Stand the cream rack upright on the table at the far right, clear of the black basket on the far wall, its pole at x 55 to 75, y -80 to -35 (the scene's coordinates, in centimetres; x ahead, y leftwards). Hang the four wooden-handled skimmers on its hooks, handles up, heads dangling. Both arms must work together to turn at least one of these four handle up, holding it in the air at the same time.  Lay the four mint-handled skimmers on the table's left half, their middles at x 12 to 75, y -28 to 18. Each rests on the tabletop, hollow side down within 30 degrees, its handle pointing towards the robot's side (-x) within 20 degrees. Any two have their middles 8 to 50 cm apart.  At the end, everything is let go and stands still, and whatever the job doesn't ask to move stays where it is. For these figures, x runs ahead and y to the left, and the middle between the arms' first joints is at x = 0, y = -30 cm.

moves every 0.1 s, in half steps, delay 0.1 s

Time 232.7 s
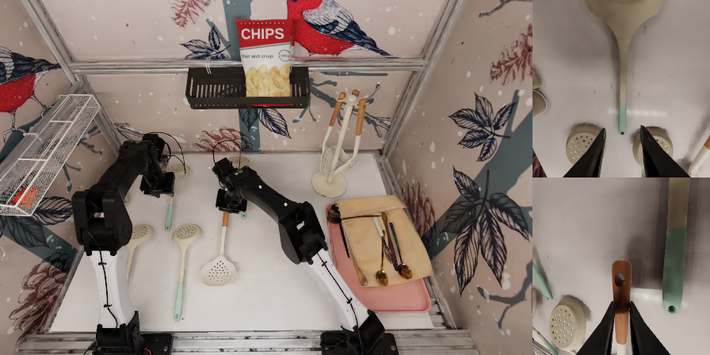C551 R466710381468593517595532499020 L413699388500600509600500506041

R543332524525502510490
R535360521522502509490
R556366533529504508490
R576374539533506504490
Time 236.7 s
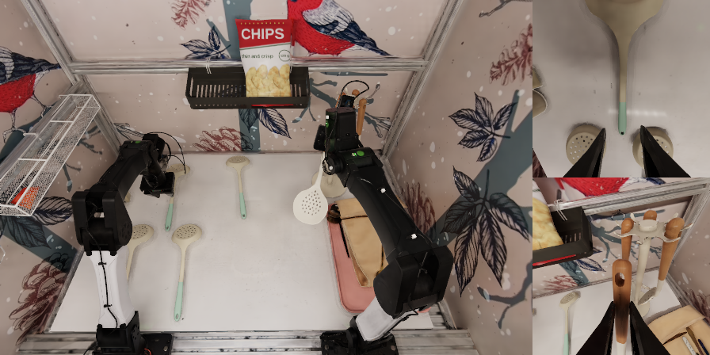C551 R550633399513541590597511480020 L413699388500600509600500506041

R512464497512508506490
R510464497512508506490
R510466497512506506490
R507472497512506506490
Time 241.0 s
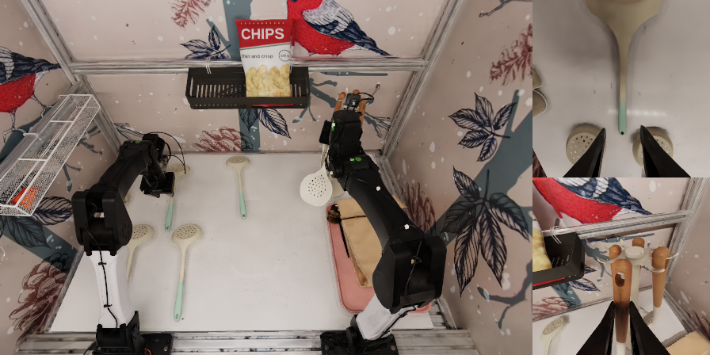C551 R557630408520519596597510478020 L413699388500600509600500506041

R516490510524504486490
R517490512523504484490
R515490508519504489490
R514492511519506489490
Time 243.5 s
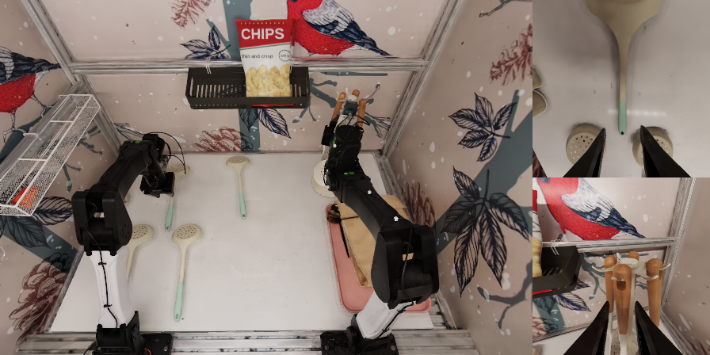C551 R560629411524497597597503477033 L413699388500600509600500506041

R490504465
R487504446
R487488435
R483472442505498502500
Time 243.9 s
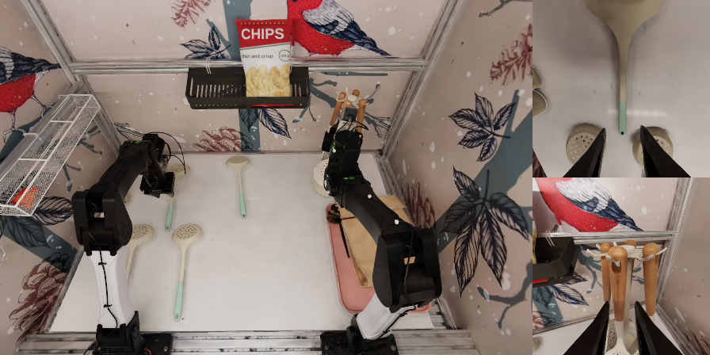C551 R560634406525500597597501475033 L413699388500600509600500506041

R482470449505498502500
R485482456
R485492460
R487494464
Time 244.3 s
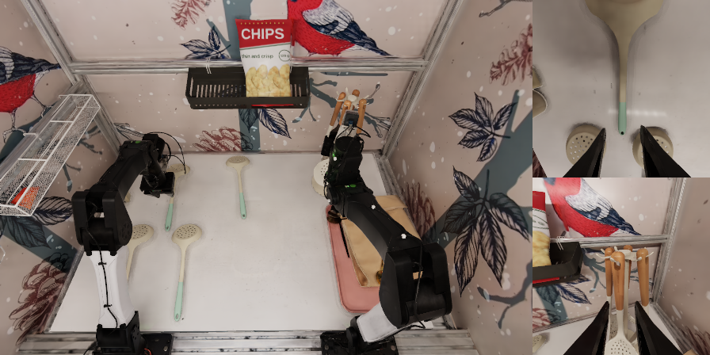C551 R559631400525499597597502475033 L413699388500600509600500506041

R489490468
R490490469
R488490470
R487492469
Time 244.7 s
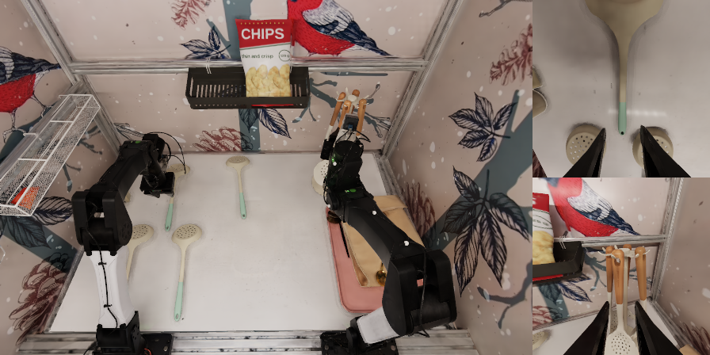C551 R558631397525498597597503475033 L413699388500600509600500506041

R490494474
R490492480
R493494486
R491494486
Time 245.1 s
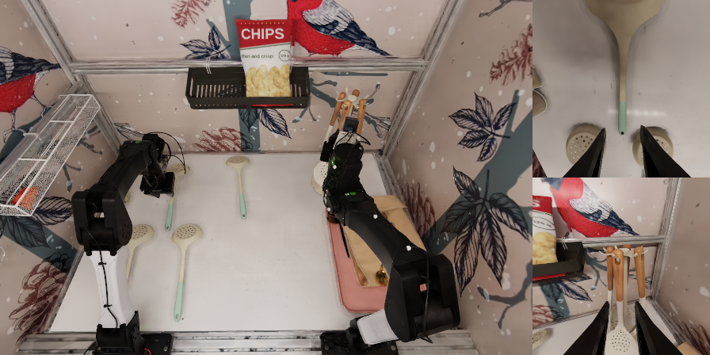C551 R558630396525498597597503475033 L413699388500600509600500506041

R491494486
R491494486
R492496488
R497498493
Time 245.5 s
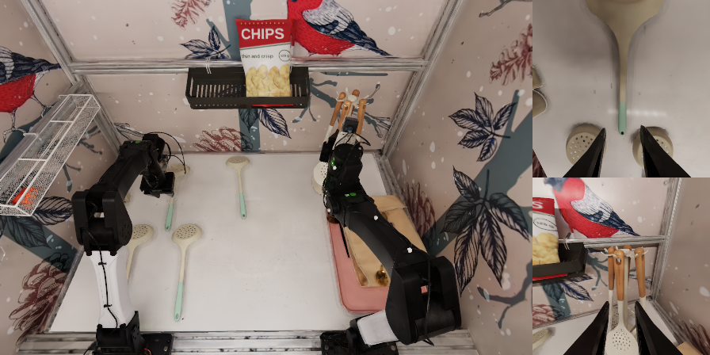C551 R557629394524497597597503476033 L413699388500600509600500506041

R499504498
R500506500
R500504500
hold
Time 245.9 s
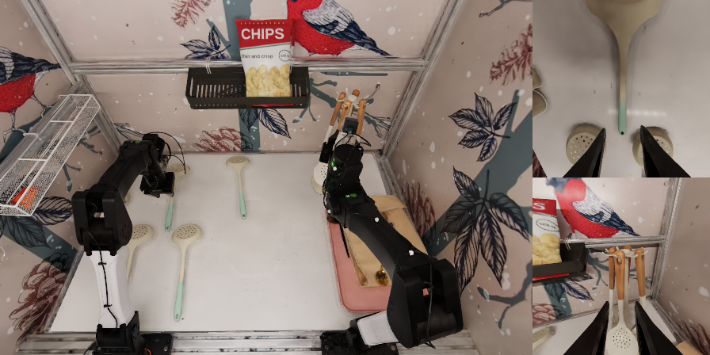C551 R557630394524498597597503476033 L413699388500600509600500506041

hold
hold
hold
hold
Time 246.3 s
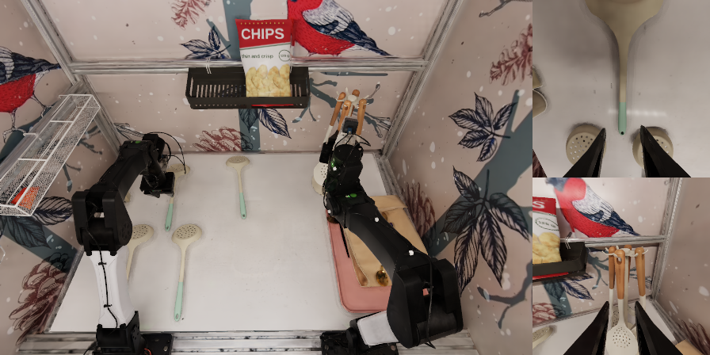C551 R557630394524498597597503476033 L413699388500600509600500506041

hold
hold
hold
hold
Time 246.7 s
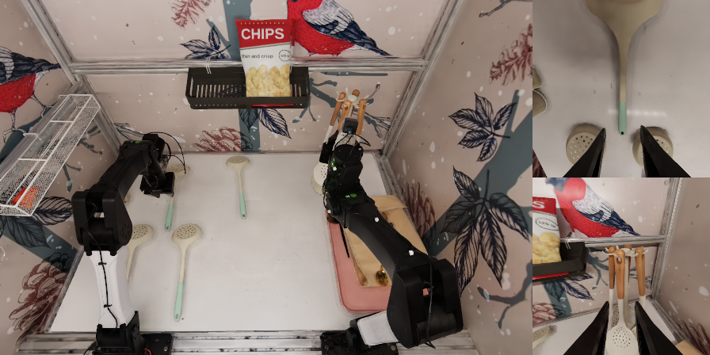C551 R557630394524498597597503476033 L413699388500600509600500506041

hold
hold
hold
hold
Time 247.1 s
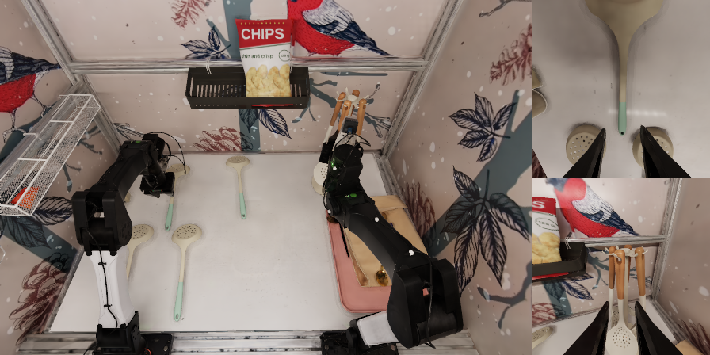C551 R557630394524498597597503476033 L413699388500600509600500506041

done
